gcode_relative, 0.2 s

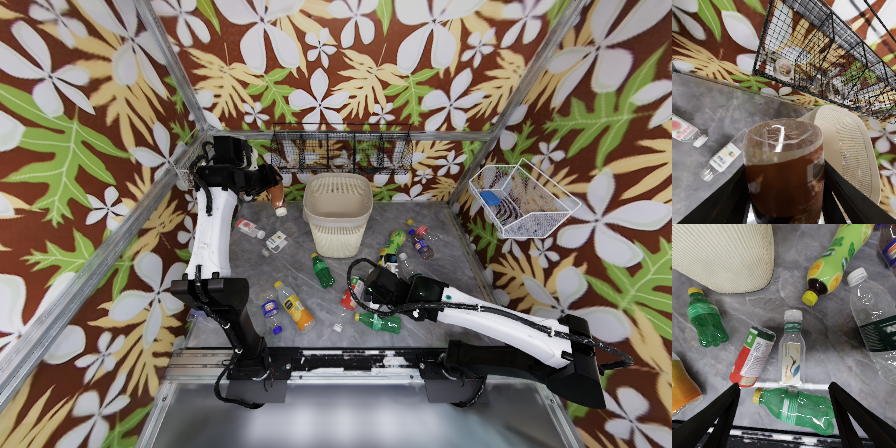R 202 -86 145, 51 10 -85, -3 -99 -13, 90. L 484 273 362, 72 -29 -63, 5 -88 46, 60. Camera -48 64 797, 63 0 -78, 0 -100 0

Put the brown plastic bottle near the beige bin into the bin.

T1 G91 G1 X-7.4 Y-2.0 Z-20.0 A0.0 B3.2 C-0.7 S91.1
T2 G91 G1 X8.8 Y-18.7 Z16.8 A-2.4 B-3.1 C1.4 S19.5
